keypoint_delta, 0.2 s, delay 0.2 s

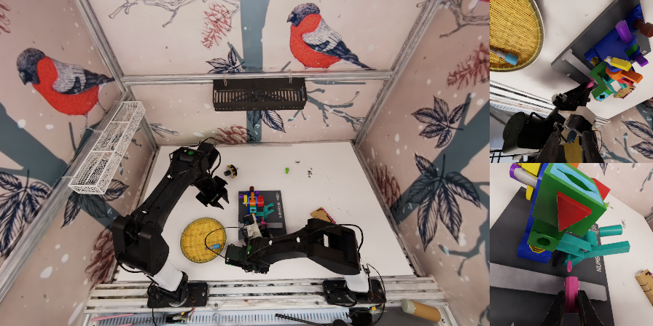R 60 820 342, 20 46 87, 88 -47 5, 10. L -84 667 366, 42 90 -10, 65 -21 73, 22. Camera 883, -1 77 64, 100 1 0

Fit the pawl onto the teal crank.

R498505502509483507491494505 L500500500497501497503499503
